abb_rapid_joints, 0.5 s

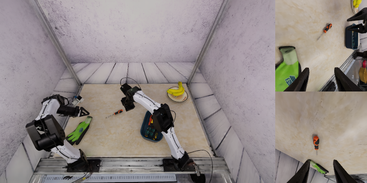R joints 41 132 123 -63 -12 100, 381 54 110, 11 34 -93, -83 -48 -28, 48. L joints 27 98 77 -77 42 40, 299 334 158, 22 -64 -74, -25 -77 59, 51. Camera -131 -44 889, 66 0 -75, 0 -100 -1
T_ROB_R: MoveAbsJ [40.6,132.2,122.7,-63.2,-11.8,99.7], vmax, fine, tool0;
T_ROB_R: g_MoveTo 47.8;
T_ROB_L: MoveAbsJ [26.9,97.5,77.0,-77.4,41.6,40.4], vmax, fine, tool0;
T_ROB_L: g_MoveTo 50.9;

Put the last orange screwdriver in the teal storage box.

T_ROB_R: MoveAbsJ [43.2,139.4,128.4,-60.4,-8.5,104.3], vmax, fine, tool0;
T_ROB_R: g_MoveTo 48.3;
T_ROB_L: g_MoveTo 50.8;
